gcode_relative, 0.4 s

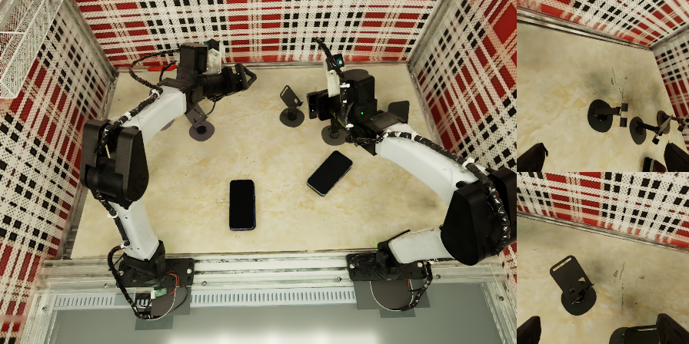R 417 -160 224, 88 18 -45, 24 -97 8, 90. L 490 70 193, 57 -65 -51, -27 -73 63, 93. Camera -143 24 829, 47 0 -88, -2 -100 -2

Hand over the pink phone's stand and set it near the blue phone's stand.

M2
